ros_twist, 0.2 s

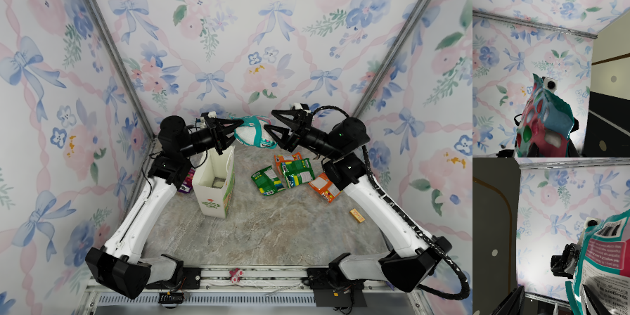R 300 -24 523, 33 91 24, 8 22 -97, 55. L 317 64 491, 41 -90 12, 11 18 98, 22. Camera -116 78 887, 62 -1 -78, 0 -100 1

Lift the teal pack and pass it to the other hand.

right_twist: {linear: {x: 0.000, y: 0.000, z: 0.000}, angular: {x: 0.02, y: -0.01, z: 0.01}}
right_gripper: {position: 0.056}
left_twist: {linear: {x: 0.003, y: 0.001, z: 0.000}, angular: {x: 0.02, y: 0.00, z: 0.00}}
left_gripper: {position: 0.018}
